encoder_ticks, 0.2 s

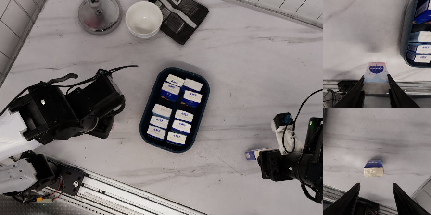R joints 5 78 59 -63 -3 -20, 248 -272 115, 14 6 -99, 44 -90 1, 68. L joints -37 73 61 -72 -6 -39, 190 185 141, 15 1 -99, 4 -100 -1, 44. Camera 145 0 751, 20 7 -98, 34 -94 0
2110,2938,2719,1333,2018,1819,68,1629,2882,2747,1230,1978,1601,44

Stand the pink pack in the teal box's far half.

2110,2929,2717,1335,2009,1810,69,1602,2973,2876,1196,1969,1575,38
